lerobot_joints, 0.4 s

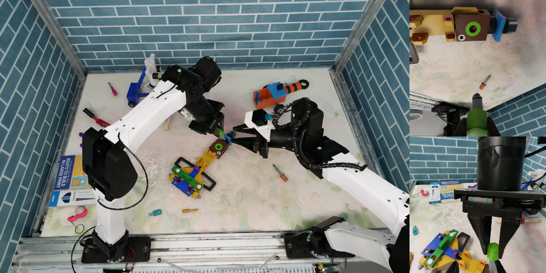R joints 22 68 42 4 -50 -24, 259 -56 236, 25 94 -25, 97 -23 11, 32. L joints -37 115 112 -73 23 -94, 303 -11 185, -6 -45 -89, 81 -55 22, 19. Camera -100 31 833, 51 0 -86, -2 -100 -1
{"right_j1.pos": 22.4, "right_j2.pos": 68.2, "right_j3.pos": 41.7, "right_j4.pos": 3.7, "right_j5.pos": -50.3, "right_j6.pos": -24.2, "right_grip.pos": 35, "left_j1.pos": -37.4, "left_j2.pos": 114.6, "left_j3.pos": 112.3, "left_j4.pos": -73.2, "left_j5.pos": 23.0, "left_j6.pos": -93.7, "left_grip.pos": 20}

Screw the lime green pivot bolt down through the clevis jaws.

{"right_j1.pos": 19.2, "right_j2.pos": 61.8, "right_j3.pos": 41.0, "right_j4.pos": -6.9, "right_j5.pos": -55.1, "right_j6.pos": -27.2, "right_grip.pos": 35, "left_j1.pos": -40.6, "left_j2.pos": 125.0, "left_j3.pos": 119.9, "left_j4.pos": -78.1, "left_j5.pos": 10.4, "left_j6.pos": -101.8, "left_grip.pos": 6}
